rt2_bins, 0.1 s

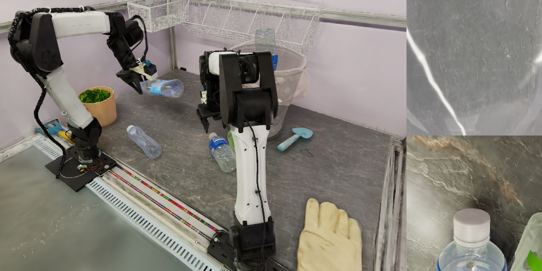R 294 -15 92, 9 4 -99, 81 -58 6, 64. L 261 288 163, 18 -28 -94, -98 -4 -18, 29. Camera -255 -355 577, 63 45 -63, 58 -82 0

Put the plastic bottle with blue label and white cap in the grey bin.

0 129 128 119 129 128 128 77 131 124 137 120 123 128 255
